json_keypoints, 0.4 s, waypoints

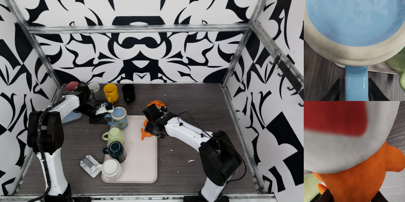R 329 -77 91, 39 16 -91, -28 -92 -28, 52. L 416 188 59, 5 -56 -83, -99 -10 1, 44. Camera -118 -64 897, 62 -1 -78, -1 -100 0
{"right": {"points": [282.5, -96.1, 200.0, 338.8, -44.1, 100.9, 319.0, -109.9, 81.0]}, "left": {"points": [410.2, 255.8, 158.5, 383.7, 185.2, 59.8, 447.7, 191.6, 59.0]}}

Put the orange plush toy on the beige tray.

{"right": {"points": [232.3, -62.1, 195.4, 277.0, -15.9, 92.9, 274.7, -45.3, 83.3]}, "left": {"points": [410.1, 255.8, 158.5, 383.9, 185.2, 59.8, 447.5, 191.6, 59.0]}}
